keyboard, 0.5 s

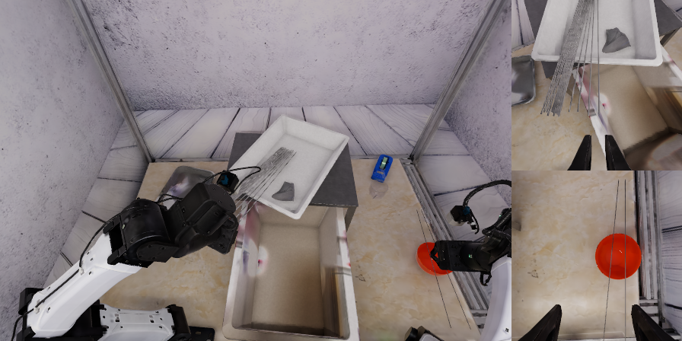R 467 686 320, 2 89 46, 100 0 -5, 69. L -79 531 335, 33 72 61, 88 1 -48, 12. Camera 883, -3 74 68, 100 4 0

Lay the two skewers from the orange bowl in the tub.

R> d21 f44 s23 k3 e3 x1 L> x1
